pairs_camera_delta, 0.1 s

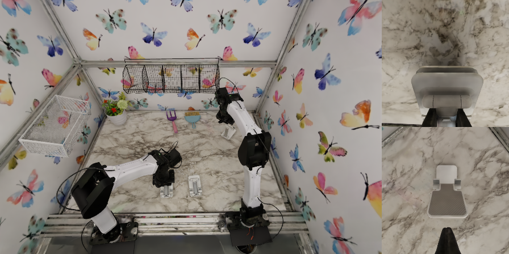R 212 -33 921, 26 32 91, 79 47 -39, 0. L -127 290 820, 1 65 76, 99 -8 6, 21. Camera 875, 0 -64 -77

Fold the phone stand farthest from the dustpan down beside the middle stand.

R: position x=+0 y=+0 z=+0 | L: position x=-1 y=+9 z=+8 rotation rx=-0.2 ry=-0.2 rz=+0.1 grip=-10
